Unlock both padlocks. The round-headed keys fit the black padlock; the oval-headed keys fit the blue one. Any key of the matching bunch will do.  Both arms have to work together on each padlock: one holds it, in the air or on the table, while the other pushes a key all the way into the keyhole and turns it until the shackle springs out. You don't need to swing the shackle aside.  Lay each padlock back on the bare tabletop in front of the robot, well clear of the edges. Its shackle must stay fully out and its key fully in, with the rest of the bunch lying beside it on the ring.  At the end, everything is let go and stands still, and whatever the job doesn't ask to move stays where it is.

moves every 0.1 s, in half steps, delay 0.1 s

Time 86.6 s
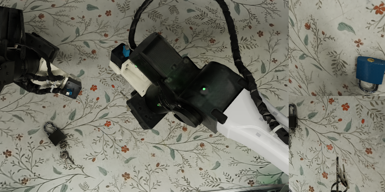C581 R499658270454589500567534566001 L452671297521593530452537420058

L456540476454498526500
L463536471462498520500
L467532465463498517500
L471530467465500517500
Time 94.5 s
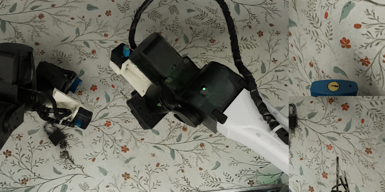C581 R499658270454589500567534566001 L464675286542581540452557433038

L570402536566512456490
L570396536568512453490
R507500493 L570388536570512453490
R515500487 L567384534570512451490
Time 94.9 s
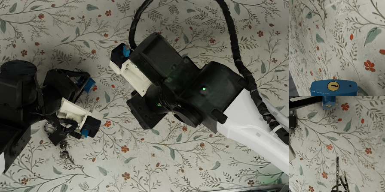C581 R499658270454589500567534566001 L472673286556565551460576448038

R507498491 L562388522559510462490
R498488500 L554396515548506471490
R489476509507500505500 L543410510536504479490
R487476511507500505500 L531420509531500483490
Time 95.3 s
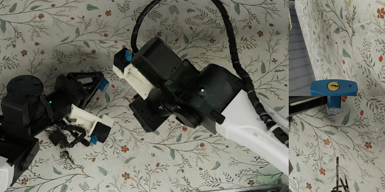C581 R501661269457590498568534565001 L482668285567548556468587463038

R483476516507500505500 L515426515527496485490
R478478520507500505500 L506428522527494487490
R476480520505500506500 L500432524525494490490
R478484520 L500434524525494490490
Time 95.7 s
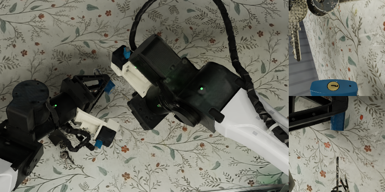C581 R499660271456590499568534566001 L484667284568546556470588465038

R478484518 L502434522525494490490
R481482516505500506500 L502434522525494490490
R485482513505500506500 L502442520523496490490
R489482509 L501458514517498492490
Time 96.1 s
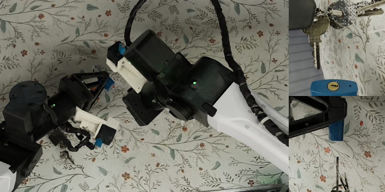C581 R498660272456590499568534566001 L484661286568541561473591470038

R489482509 L501476510510500495490
R489482509 L501488506
R489482509 L500494504
R491484509
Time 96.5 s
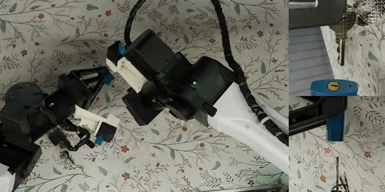C581 R497660272456590500567534566001 L484659287569537562474593473038

R493488507
R496494502
R498496502
hold
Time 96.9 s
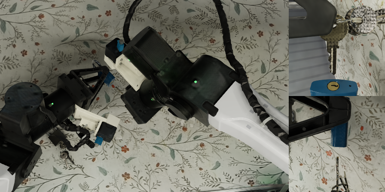C581 R497658273454589501567534566001 L484659287569536562475593474038

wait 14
L502502496
L503502494
L503502492
L505500491
L507500489
